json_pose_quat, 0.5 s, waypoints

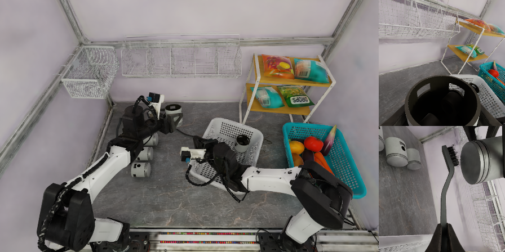R 343 26 200, 83 54 -15, 31 -21 93, 8. L 402 115 290, 72 -67 -18, -62 -74 27, 65. Camera -120 39 852, 63 2 -78, 1 -100 -2
{"right": {"position": [0.343, 0.026, 0.200], "rotation": [0.207, 0.471, 0.596, 0.617], "gripper": 0.008}, "left": {"position": [0.402, 0.115, 0.290], "rotation": [0.313, 0.747, -0.181, 0.558], "gripper": 0.065}}

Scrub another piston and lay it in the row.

{"right": {"position": [0.327, -0.029, 0.215], "rotation": [0.223, 0.480, 0.570, 0.628], "gripper": 0.000}, "left": {"position": [0.402, 0.114, 0.291], "rotation": [0.311, 0.747, -0.182, 0.558], "gripper": 0.050}}
